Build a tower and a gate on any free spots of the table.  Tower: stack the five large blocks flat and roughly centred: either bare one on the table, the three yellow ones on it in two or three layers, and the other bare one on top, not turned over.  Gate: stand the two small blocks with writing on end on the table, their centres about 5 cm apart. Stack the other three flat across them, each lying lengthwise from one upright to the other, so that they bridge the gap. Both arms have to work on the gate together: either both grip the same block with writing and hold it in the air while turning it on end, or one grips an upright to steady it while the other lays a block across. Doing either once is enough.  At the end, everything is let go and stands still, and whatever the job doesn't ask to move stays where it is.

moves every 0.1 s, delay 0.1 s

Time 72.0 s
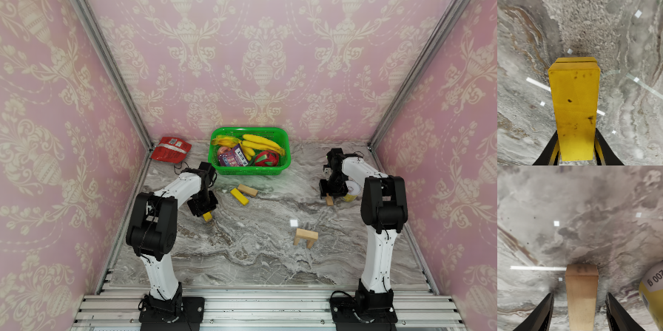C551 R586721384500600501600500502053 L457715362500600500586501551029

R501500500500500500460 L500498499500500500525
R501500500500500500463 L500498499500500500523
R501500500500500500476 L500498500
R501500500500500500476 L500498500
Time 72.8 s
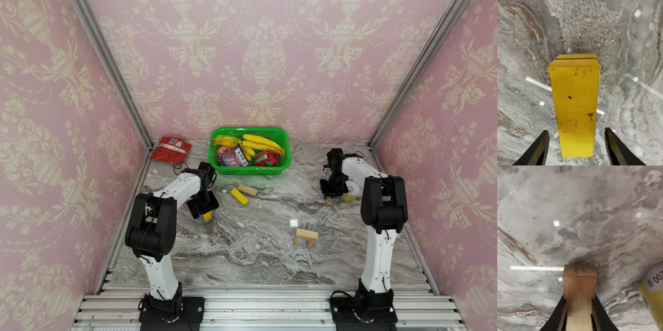C551 R586722384500600501600500502024 L457715361500600500586500551054

R499476497500494500490 L501477502502499501500
R497469497501489500490 L503472506504498501500
R493461493502482500490 L509469510505497502500
R489452490503476500490 L514469511505496504500
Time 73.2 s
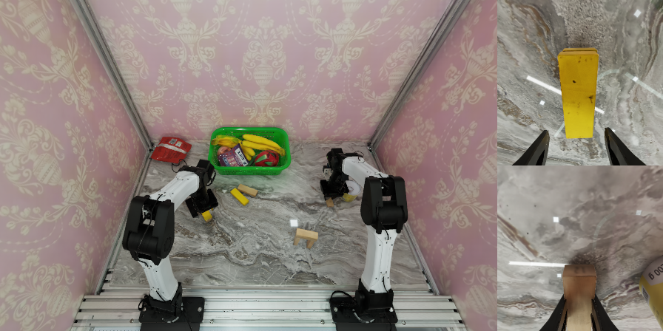C551 R586720382500600497600500506024 L457709361500600500586500552054

R486445486505472500490 L522474515505495505500
R482443483505470500490 L527478516505495506500
R479447478504469500490 L529487518505494506495
R480453473501469500490 L529497519503492507495
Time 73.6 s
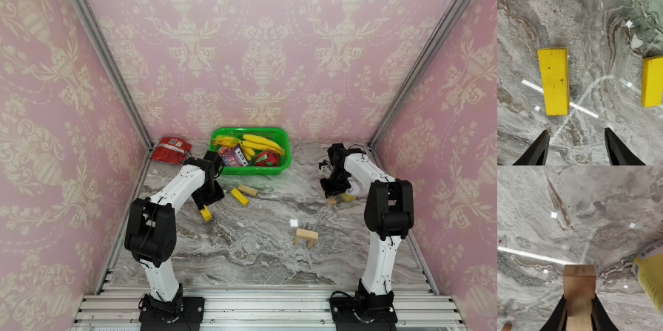C551 R583709378500600500596500528024 L465699365499600507585497553053

R480459469500469500490 L528507519502492507493
R480460467500469499490 L529510520502492507500
R480461465500469499490 L529510521504492507495
R480460466501469500490 L530510523505492507500
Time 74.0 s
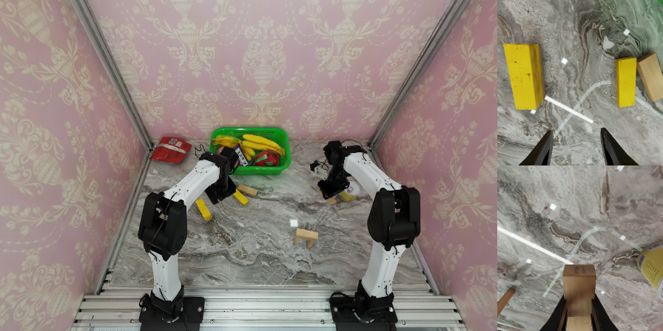C551 R577699371500600500584500554024 L475698370495599510582498557045

R480462465501469500490 L530513523505492507500
R480464464500470500490 L530516523505492508500
R479466463500470500490 L529520522505492508500
R480467462500470499490 L528522521505492508500
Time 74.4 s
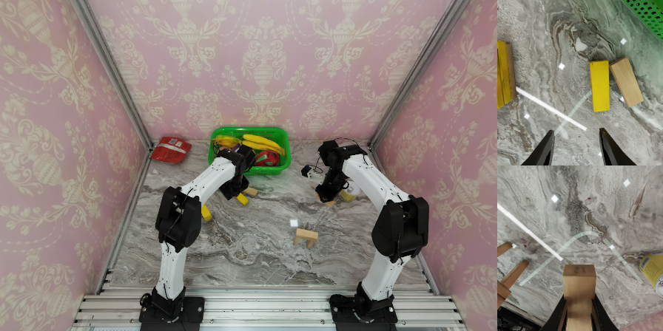C551 R570690363500600501566500575024 L486700376491598515579498561043

R480470461500470499490 L520525517504492507500
R482474462500472500490 L513526514504493507500
R487479469500478500490 L506523510503494506500
R490487473500481500490 L504523510503496505500
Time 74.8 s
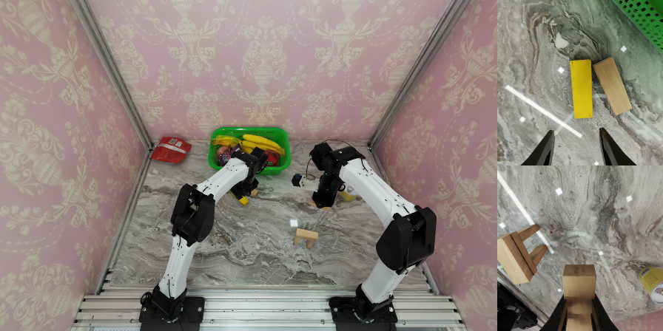C551 R563684354500600500544500590024 L492706379486598516576500565043

R492492477500483500490 L503523511504497503500
R492495478501484500490 L503524510504498503500
R494493484502487501490 L502524508502499503500
R495493488503491501490 L501521506501499503500
